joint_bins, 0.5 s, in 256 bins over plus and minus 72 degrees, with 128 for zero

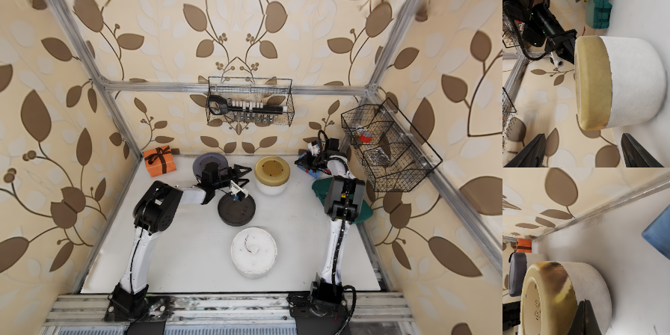R joints -14 140 120 -38 -49 14, 583 -316 111, 51 66 -56, 3 -66 -75, 0. L joints -27 135 83 41 39 97, 490 -67 125, 38 -91 -14, -6 13 -99, 73. Camera -117 -52 863, 66 -3 -75, -3 -100 2

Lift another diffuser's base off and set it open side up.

130 125 122 135 130 131 0 127 131 133 127 126 127 200
